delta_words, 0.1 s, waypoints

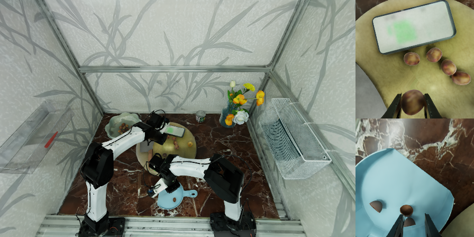R -66 846 268, -10 99 -8, -55 1 83, 30. L -110 780 532, 24 89 40, 85 0 -52, 30. Camera 888, -2 75 67, 100 2 0

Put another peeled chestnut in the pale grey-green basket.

R down 1 near 1 tipaway 0 close 1 L left 30 up 50 away 30 tipaway 6 ccw 2 tipright 2 close 5
